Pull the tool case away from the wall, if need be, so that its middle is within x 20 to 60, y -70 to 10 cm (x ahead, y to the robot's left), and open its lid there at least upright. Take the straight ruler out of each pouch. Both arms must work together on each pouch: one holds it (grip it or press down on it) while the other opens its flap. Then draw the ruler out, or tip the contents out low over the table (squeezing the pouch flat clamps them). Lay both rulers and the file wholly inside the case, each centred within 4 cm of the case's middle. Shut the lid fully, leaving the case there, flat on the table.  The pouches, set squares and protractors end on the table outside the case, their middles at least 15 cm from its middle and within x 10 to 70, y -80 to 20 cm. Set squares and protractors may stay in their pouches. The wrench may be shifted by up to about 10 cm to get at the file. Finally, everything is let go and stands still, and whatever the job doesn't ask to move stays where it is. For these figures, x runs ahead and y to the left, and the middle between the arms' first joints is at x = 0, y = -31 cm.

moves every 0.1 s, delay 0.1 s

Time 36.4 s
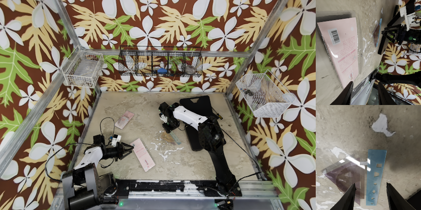C551 R523713362502600499581499559049 L463700323584545532537411528039

hold
hold
R500502507499502500500
R500504514498504499500
R498506523499505500495
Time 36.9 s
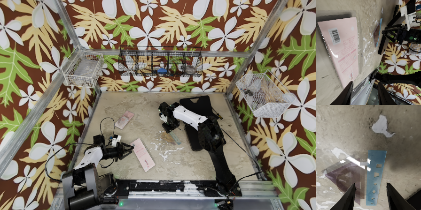C551 R522713363501600499581499558049 L463700323584545532537411528039

R498507525500505501495
R503505517499505500500
R505502508499503500500
R504506503499502500500
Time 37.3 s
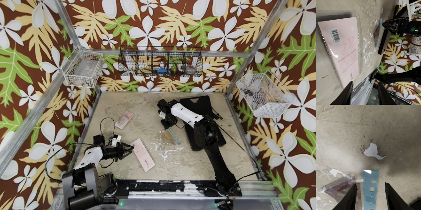C551 R520715370501600500583499556045 L463700323584545532537411528039

R501511503500501501500
R501516503
R501520502
R504523499
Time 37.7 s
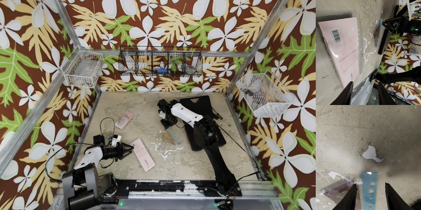C551 R520717370501600500583499556045 L463700323583545532537411528039

R505524498498501499500
R504518499
R503513501
R503513501
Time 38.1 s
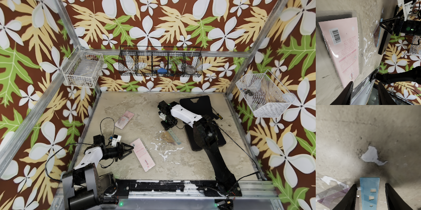C551 R521719369501600500583499556045 L463700323583545532537411528039

R502513501
R502513501
R503513501
R502513501499501500460
R503513501499501500460
R504513501499501499475
